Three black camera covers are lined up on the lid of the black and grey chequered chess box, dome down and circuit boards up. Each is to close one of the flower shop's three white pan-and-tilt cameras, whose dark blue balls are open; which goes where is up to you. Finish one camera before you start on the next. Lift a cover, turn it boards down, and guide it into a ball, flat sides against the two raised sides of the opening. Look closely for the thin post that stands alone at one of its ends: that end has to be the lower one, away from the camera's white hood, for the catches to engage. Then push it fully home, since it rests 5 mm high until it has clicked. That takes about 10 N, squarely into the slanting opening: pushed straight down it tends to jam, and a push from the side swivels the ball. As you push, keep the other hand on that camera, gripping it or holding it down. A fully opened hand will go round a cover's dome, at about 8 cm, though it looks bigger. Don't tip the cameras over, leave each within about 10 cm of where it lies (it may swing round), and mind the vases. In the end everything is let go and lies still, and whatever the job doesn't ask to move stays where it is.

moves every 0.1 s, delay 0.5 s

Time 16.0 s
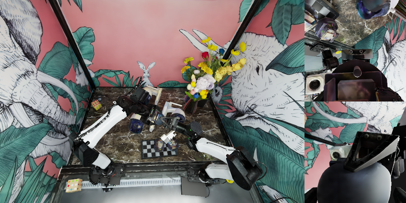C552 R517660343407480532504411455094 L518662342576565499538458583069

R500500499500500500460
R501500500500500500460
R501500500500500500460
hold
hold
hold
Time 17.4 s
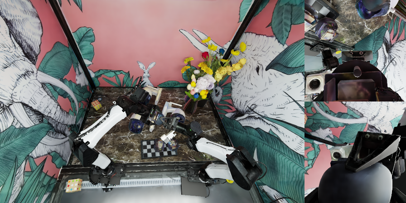C552 R517660343407480531504411455085 L517662342576565499538458583086

L481496508
L469494512
L463490511
L472489505500504499500
R496504504494502500490 L476489501502506499483
R492508509487504499490 L477491500502507499483
R487514515480507498490 L476492501505507498490
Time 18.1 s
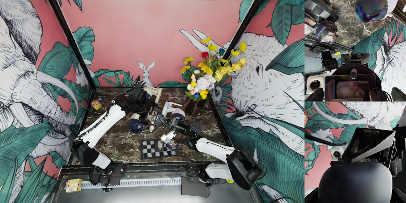C552 R517660343407480531504411455085 L512662346575566501535459584087

R481517519476509498490 L476493504507507498500
R478520522474511497490 L481494501509509498500
R476527525473513495490 L484492500512511498500
R474532525472514493490 L486491501515511499500
R474534524472515491490 L488491501517512499500
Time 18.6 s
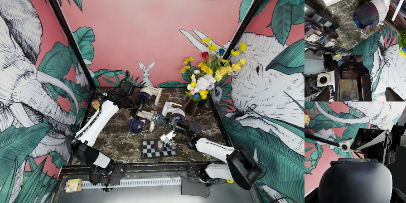C552 R516662344408483534502408460085 L501659350575566503535455582071

R474533520473516491490 L490491502519513500500
R474533518474517490490 L491491503521513500500
R475534514474518490490 L492493505523514502500
R476535512475519489490 L492495507524515503500
R478534509476520489490 L491500510525515504500
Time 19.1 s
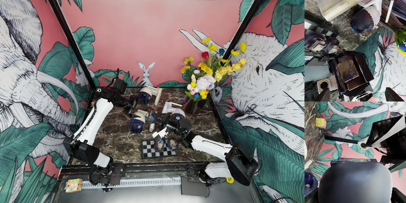C552 R505669351412502548493401490085 L492658353575566507542445572070

R480532506476520489490 L490505514525514506500
R483531503477521490490 L489511517524514508500
R486530500477522491490 L488515518523513509500
R488530496478524492490 L487520520521513510500
R490530493479525492490 L488525523520513510500
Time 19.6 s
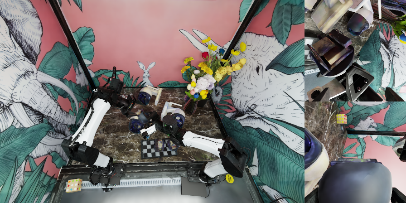C552 R494678355425527560481404519085 L489657354575565512553431550070

R491530490480526492490 L489529524519514511500
R494529488482527493490 L490534526517515511500
R496529487483528494490 L491537527516516511500
R499530485485528494490 L491538528516516511500
R501530484486529494490 L492539527515516510500
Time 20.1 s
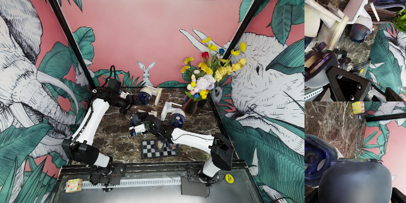C552 R485685354443549567481414547085 L485661358571568518564427523070

R503530483488530495490 L492539526515516510500
R507525487492523495490 L494528521512512507500
R510524488494522496490 L495526519511512507500
R511522490496521496490 L495524518510511506500
R506519491497521497490 L495526517509511506500
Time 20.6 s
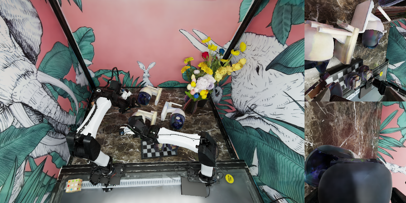C552 R479690350464562569492424564085 L482672365566573518574432501070

R505517492498515497490 L495524514506508505500
R507517492499513496490 L496521512505507505500
R509515493500512496490 L496518511505506504500
R506513495501511497490 L496518511504506504500
R504513494501510497490 L496519510503506503500
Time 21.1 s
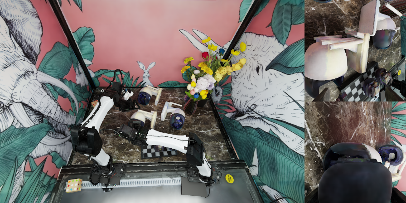C552 R477696345484569570512431571085 L480682371563576518578440481070

R504513494501509496490 L497518510503505503500
R504513494501509496490 L497518509503505503500
R505513495501509496490 L497517508503505503500
R506512495501507496490 L497515508502504503500
R506511496502505495490 L497513506501503502500
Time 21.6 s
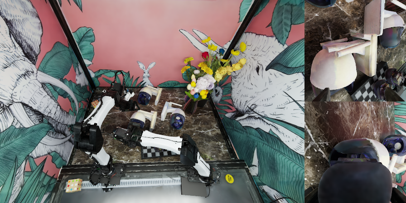C552 R478699343492570570522432570085 L479687373561577518578444472070

R506509497502503495490 L497511505
R505508498502502495490 L498510504
R505508498502502495490 L498510504
R504508498502501494490 L498510504
R504508498501501495490 L498509503
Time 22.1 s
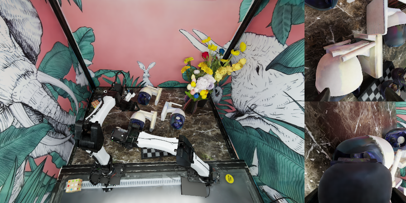C552 R477701342496571571528433569085 L478690375560578518578447467070

R503505498501500496490 L499506502
R502501500 L500502501
R501498501
hold
hold
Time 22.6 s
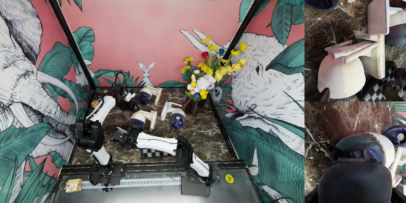C552 R478703342499570572527431567085 L478692376560578517578448466070

hold
hold
R501510506498499500490 L500513499500500498500
R503521511496497500490 L499526499500499496500
R504530516496497499490 L499534498499499496500
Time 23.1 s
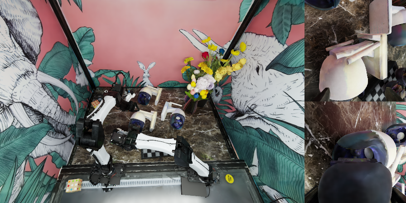C552 R479703341501569572526430567085 L478692376560579517578448466070

R505535519496497498490 L501529501501500496500
R501524520497498501490 L504518505503501496500
R497519517498498502490 L505513506503501496500
R497518511498498501490 L501513502501500499500
R498519508497498500490 L497514498498499502500
R500519505497498499490 L496512496497499502500
R502518505496498499490 L494516493495499505500
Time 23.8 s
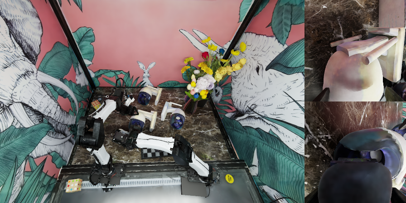C552 R480711346502570571523430568085 L476705374559579516579447468070

R503517505496499499490 L492519492494499506500
R503516505497499500490 L491521490493498506500
R502515504497499500490 L491523489492498507500
R501511503 L491522489492498507500
R500506502498500500490 L491522489492498507500
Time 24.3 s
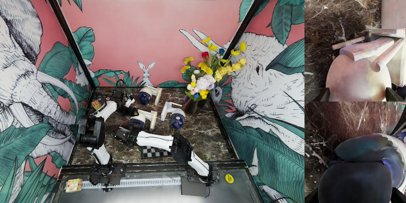C552 R479713349500570572523430568085 L476707375560578516578447468070

R500503502499501501490 L491522489493498507500
R500502502 L491522489492498507500
R500502502 L491522489492498507500
R501502503 L491522489492499507500
R501502503 L491522489493498507500
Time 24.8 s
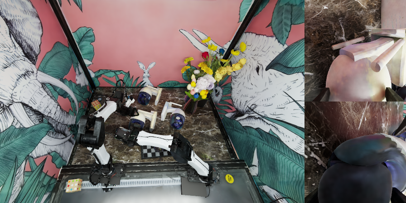C552 R479714350500570572523430568085 L476707375560578516578446468070

R501503503 L491522489492498507500
R501503503 L491522489492498507500
R501503502 L491522489492498507500
R501503501 L491522489492498507500
R500502501 L491522489493498507500
R500502501 L491522489493498507500
R500502500 L491522489492498507500
L491522489492499507500
L491522489492498507500
L491522489493498507500
R499499503501501501490 L491522489492498507500
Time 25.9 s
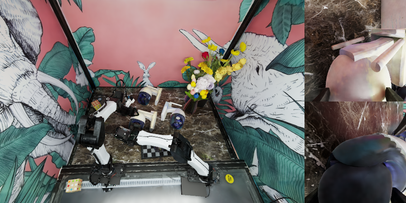C552 R480714351501570572524430568085 L476707375561578516578446468070

R498498507502501502490 L491522489492499507500
R497498510503502502490 L491522489492499508500
R499501510502502501490 L491522489492498508500
R501505508 L491522489493498507500
R503507506502501499490 L491522489492499507500
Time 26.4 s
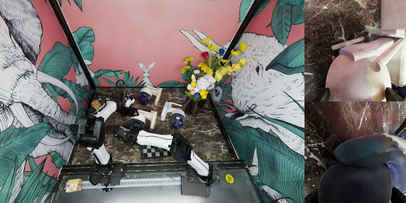C552 R479715351501570571524431568085 L476707375561578516578446468070

R503507505 L491522489492498508500
R504509505501500498490 L491522489492499508500
R504511507501499497490 L491522489492499508500
R506512509501500496490 L491522488492498508500
R508513509501500495490 L491523487492499508500
R509513511501501496490 L490523486491499508500
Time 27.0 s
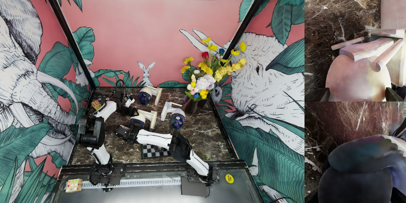C552 R479716353501570571527431567085 L476707375561578517578446468070

R510513512501502496490 L490523486491498508500
R512514512501502496490 L490524485490499508500
R513515513500502495490 L490524485490499508500
R515517514500502495490 L490524484490499508500
R517519515500503494490 L490524484490499508500
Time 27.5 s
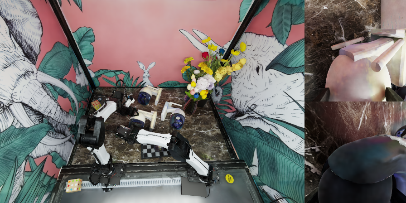C552 R480718354502570571526431568085 L476707375561578517578446468070

R519522517500503494490 L490524483489499508500
R521524519500504493490 L490525482489499508500
R522526520500504492490 L490525481489499508500
R524527521499505492490 L490525482489499508500
R526529523499505492490 L490525481488499508500
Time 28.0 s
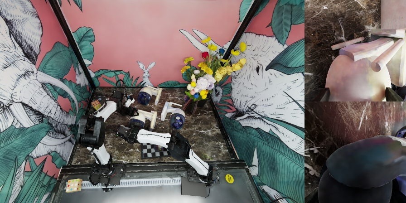C552 R480719355501570571526431568085 L476707375561578517578446468070

R527532525499505491490 L490526480488499508500
R529533526499506490490 L490526480488499508500
R530535527499506490490 L490526479487499509500
R532537528499506490490 L490526479487499509500
R533539530499507489490 L490526478487499509500
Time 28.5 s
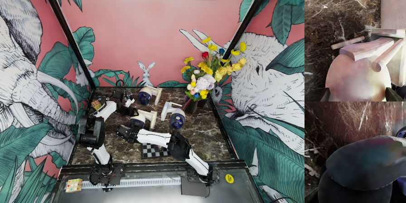C552 R480719355501571571526432568085 L476707375561578516578446468070

R533539529502507488490 L490526478487499509500
R533538528504507487490 L490526478487499509500
R533538527506508487490 L489526478487499509500
R500500500500500500490 L500500500500500500500
R500500500
R502500499
L500502498
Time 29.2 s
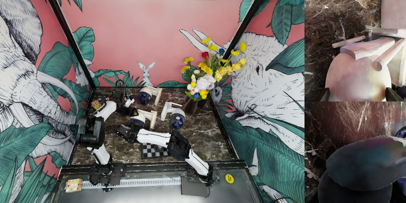C552 R480720356501570572527431567085 L476707375561578517578446469070

R501500499 L498507495497500503500
R501499499 L496511493496499504500
R501499498 L494514492495499505500
R501499498 L493516491494499506500
R501498498 L492518490493499506500
R501498498 L491520488492499507500
R500498498 L490523487491498508500
R500498497 L489525486490498508500
R500498497 L489525487491498508500
R500498498 L489524487491498508500
R500498498 L489524487491498508500
R500498498 L489525486491498508500
R500498498 L489524486491498508500
R500498498 L490524486491499508500
R500498498 L490525486490499509500
R501498499 L490524486490499508500
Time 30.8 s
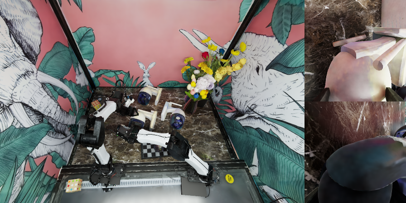C552 R480720356502569572527430566085 L476707375561578517578446469070

R501498499 L489524486491498508500
R501498499 L489524486491498509500
R501498499 L489524486490498509500
R501498500 L489524486491498509500
L489524486491498509500
L489524487491498509500
L488524486490498509500
L488524486491498509500
L488524486491498509500
L489524486491498508500
L489524486491498509500
R500499500500500501514 L489524486490498509500
R500499500500500500510 L489525486490498509500
R501499500500500500510 L488524486490498509500
R499499502 L488524486490498509500
R498499503 L488525486490498509500
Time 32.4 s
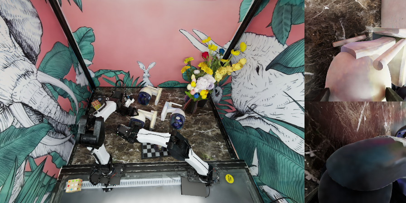C552 R480720356501570572527431567085 L476707375561578517578446469070

R497499503 L489524486490498509500
R498493496 L494511492495499505500
R499487488501500501500 L500498498499500501500
R499477477 L500483497
R499470467 L499468497
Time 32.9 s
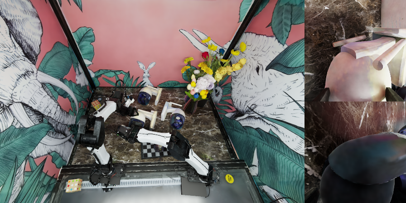C552 R481720356502571570526432568093 L476707375561578517578446469070

R507466467498502503500 L499465492497498503514
R516464473496504508500 L501468485496496504514
R525463480493506511500 L502476476493494505509
R521477487494505508500 L502481479494494504500
R522484488493504509500 L503484478493492505500
R527493489492503509500 L504487476493491506500
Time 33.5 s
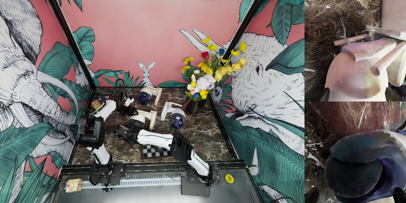C552 R480713348500572570527433569093 L475703376559579516579447470076

R535493487491502511500 L506489471492489508500
R523489492494502511500 L504490476494491506500
R520484494495501515500 L504496472493490508500
R521488494496501516500 L507502467492490509500
R531494492494500516500 L511505461492490511500
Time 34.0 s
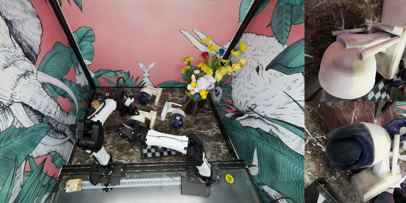C552 R489699341493575566538441572093 L476699369552585512585451479084

R521494496496500513500 L507501469494492509500
R518493499497500515500 L508499470497492509500
R520497502498500516500 L511499467500493510500
R531502501497500516500 L515501460501494512500
R522499503498500513500 L511498469501495509500
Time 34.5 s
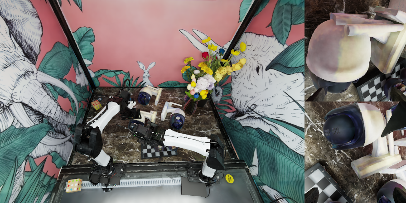C552 R504693338483578561547453574093 L481699359541591509591460488084

R518498505500500514500 L510496474504493509500
R518503507500501515500 L511497473507493510500
R528511507499502515500 L517496466509495511500
R521507508500502512500 L511494474508495507500
R515503510502501513500 L510495480509493507500
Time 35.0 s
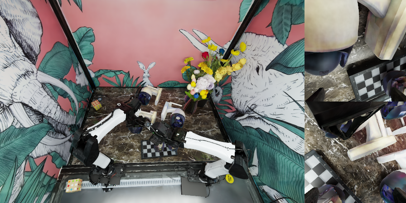C552 R519689338471575559559465573093 L490700345531595508595471488084

R513504512503501514500 L511497480511492508500
R521510513503502515500 L519498473514494510500
R515506511503502512500 L514498480511494508500
R510502510505501512500 L514498486513491506500
R507501512506501513500 L517496487515490505500
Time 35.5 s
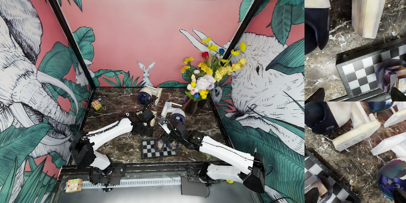C552 R531690340464570561568474569093 L498701335521597514597481485084

R512506512506502514500 L523495482517491504500
R510504512505502511500 L519496485514492503500
R504500510506500510500 L513496491514491502500
R500497509506499510500 L509494494513491501500
R502500508506499509500 L509493495512492500500
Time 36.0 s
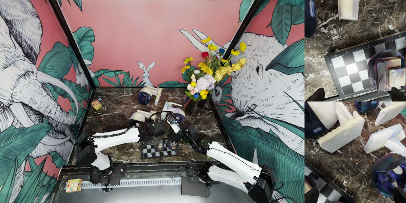C552 R541693343458562566576484563093 L507702323511595528598494483084

R502500507505499507500 L508494494511494500500
R500499507504499506500 L504494497510494500500
R498498506504498505500 L502494498509494501500
R498499506503498504500 L502493498508495501500
R499501505503498504500 L502493499507496501500
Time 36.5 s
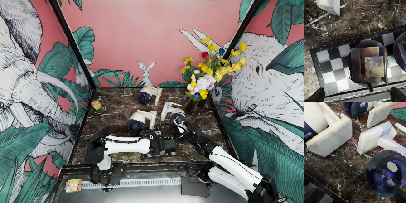C552 R548696346457555572581489558093 L516704316507591540599499485084

R499502504503499504500 L501494499507496501500
R499502504503499504500 L501494498507497501500
R498501504502499503500 L499494499506497501500
R497499504502498502500 L497493501505497501500
R496499503502498502500 L496492504504497501500
